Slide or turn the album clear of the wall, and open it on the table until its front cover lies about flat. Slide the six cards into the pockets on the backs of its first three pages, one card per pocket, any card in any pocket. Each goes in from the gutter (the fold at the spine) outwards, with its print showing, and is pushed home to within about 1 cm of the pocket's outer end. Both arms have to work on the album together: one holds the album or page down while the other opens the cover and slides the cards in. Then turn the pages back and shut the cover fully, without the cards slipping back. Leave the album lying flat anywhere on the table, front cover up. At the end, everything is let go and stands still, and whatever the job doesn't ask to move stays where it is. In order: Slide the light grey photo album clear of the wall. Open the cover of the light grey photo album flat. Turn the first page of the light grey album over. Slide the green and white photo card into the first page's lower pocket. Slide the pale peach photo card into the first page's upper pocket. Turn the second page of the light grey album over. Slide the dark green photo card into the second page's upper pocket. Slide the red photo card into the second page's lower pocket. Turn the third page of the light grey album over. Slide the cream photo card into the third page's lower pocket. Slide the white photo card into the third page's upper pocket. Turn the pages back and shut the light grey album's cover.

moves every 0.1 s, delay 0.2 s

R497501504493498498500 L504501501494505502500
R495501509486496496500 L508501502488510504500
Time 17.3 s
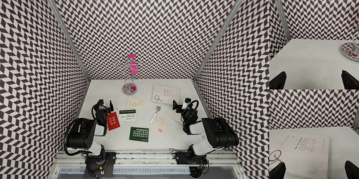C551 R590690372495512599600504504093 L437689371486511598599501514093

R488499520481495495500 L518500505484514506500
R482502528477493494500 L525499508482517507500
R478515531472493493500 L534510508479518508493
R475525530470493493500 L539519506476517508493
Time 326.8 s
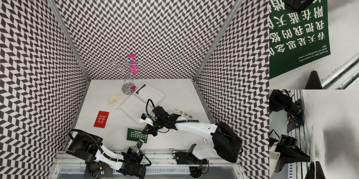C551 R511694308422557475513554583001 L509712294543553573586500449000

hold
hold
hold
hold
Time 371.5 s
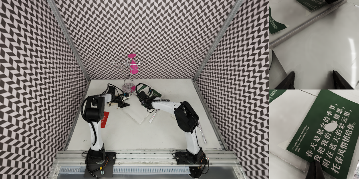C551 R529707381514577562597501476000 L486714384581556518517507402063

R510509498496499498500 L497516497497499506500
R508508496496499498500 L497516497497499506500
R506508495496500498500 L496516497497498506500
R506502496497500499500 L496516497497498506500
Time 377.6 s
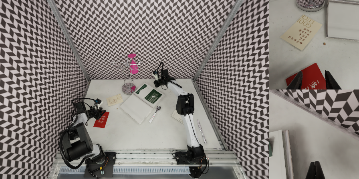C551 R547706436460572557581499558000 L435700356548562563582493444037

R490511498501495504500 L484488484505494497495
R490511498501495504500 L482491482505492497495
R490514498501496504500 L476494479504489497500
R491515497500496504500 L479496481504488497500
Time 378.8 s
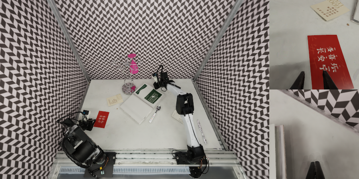C551 R546713436459571557580498560000 L416710340527562573596486477032

R491504497500496504500 L491492504505491501500
R492504497499496503500 L491491504505492502500
R494502498499497502500 L492488504505494502500
R496501499 L493486505505496503500
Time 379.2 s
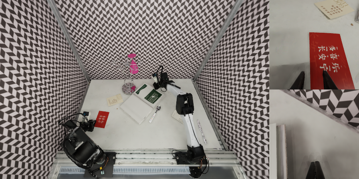C551 R545713436457570557579500561000 L416712339523562575597484483032

R497498500 L493485506505497503500
R499495501 L495485505505498502500
R500495501 L496486505505499502500
R501496501 L497486504505499502500
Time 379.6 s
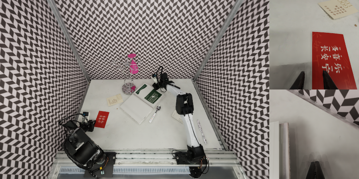C551 R544715435454570555578502563000 L415713339520562576598485487032

R500498500 L497488504504500502500
L498491503503500501500
L500495502
L500496502
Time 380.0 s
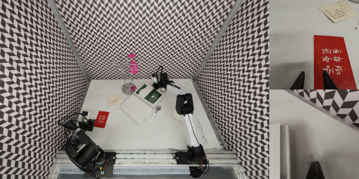C551 R544714436454569555578501563000 L414710340518561578598487487032

L500496502
L500497502
L499498501
L499498501
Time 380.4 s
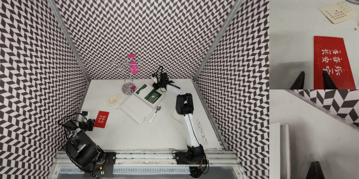C551 R544714436454570555578502563000 L414710340518560578598487488032

R501498501 L499498501
L499499501
L499499501
hold
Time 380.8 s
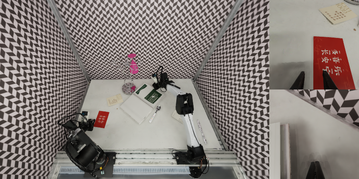C551 R544714436454570555578502563000 L415710340518560578598486487032

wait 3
R498501497
R495502494
R494503492
R492499491
R487491492503499501500
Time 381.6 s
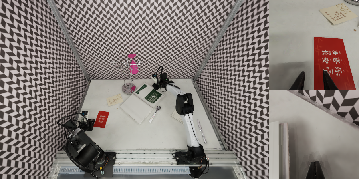C551 R545716435455571555578502562000 L414709340518559578598487487031

R482484493503498502500
R478484492503497502500
R476484492502496503500
R478484492502496503500
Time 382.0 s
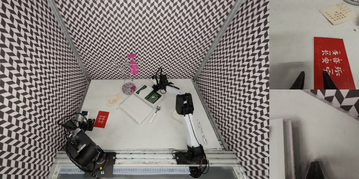C551 R544719434456571555578500562000 L414709340518559578598487487031

R483485493501497503500
R484485493501497503500
R484485492501496503500
R481485492501496503500
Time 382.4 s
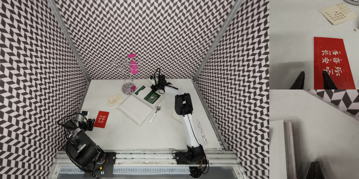C551 R540718433455571554577500564000 L414709340518559578598487487031

R480485491501495503500
R481486492501496503500
R484486493500496503500
R487486493500497503500
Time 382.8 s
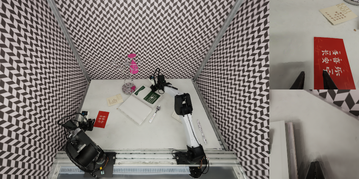C551 R539718432454571554576500565000 L414709340518559578598487487031

R489486494500497503500
R489486494500497503500
R489486494500497503500
R489486494500497503500
R491488495500498502500
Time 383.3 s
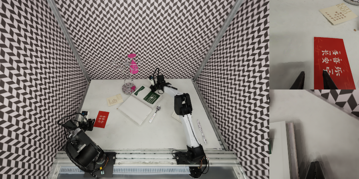C551 R538718432454571554576500565000 L414709340518559578598487487031

R495492497
R499498498
R502504499
R503506499
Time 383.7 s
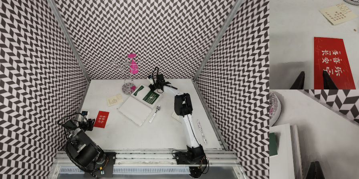C551 R534713431451569553574501567000 L414709340518559578598487487031

R503506499
R503506499
R503506499
R503506499
R503505500
R503504500
R502503500
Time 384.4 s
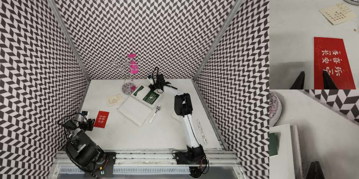C551 R534714431451569553574501567000 L414709340518559578598487487031

R502503501
R499503499500499499500
R495503497
R492503495500498500500
R488502493500497500500
R484499493501496500500
R481495493502496500500
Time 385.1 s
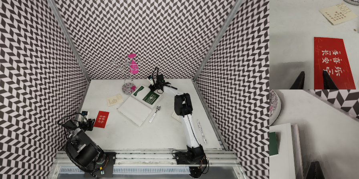C551 R534715430451570552574502567000 L414709340518559578598487487031

R483493495503496500500
R487493497503497501500
R495484502503498501500
R501476505504498501500
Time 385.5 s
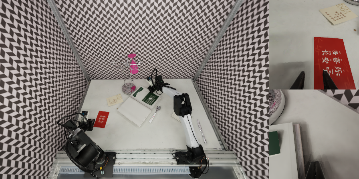C551 R532717427451571550573503568000 L414709340518559578598487487031

R504459503504498501500
R506443501504498501500
R503445502505498502500
R501453504506498502500
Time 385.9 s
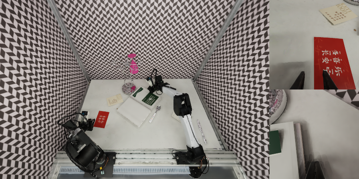C551 R532716426451573548572504569000 L414709340518559578598487487031

R501470506506498501500
R501481506505499500500
R501482507506499500500
R501481509506499501500
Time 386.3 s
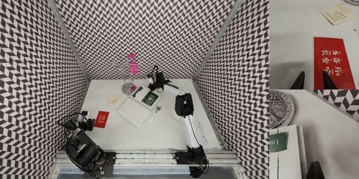C551 R532708425449572547572505570000 L414709340518559578598487487031

R501481509506499501500
R501483508506500501500
R501490505504500501500
R499495502
